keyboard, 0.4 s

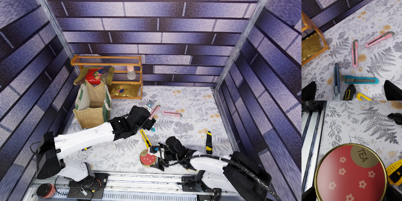R 9 803 231, -80 60 8, 11 2 99, 93. L -31 627 418, 29 55 79, 81 30 -51, 94. Camera 849, 0 77 63, 100 0 0

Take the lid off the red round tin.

R> d50 r21 w32 e4 x41
